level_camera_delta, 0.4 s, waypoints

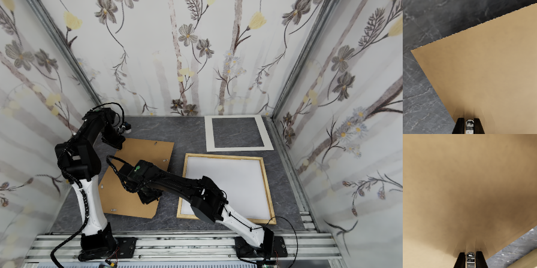R -202 747 245, 1 100 0, 81 -1 58, 8. L -453 744 513, -1 100 1, 90 1 -44, 8. Camera 803, 0 77 64, 100 -1 0

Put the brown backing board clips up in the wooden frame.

R508499503500499501492 L503502498500501500492
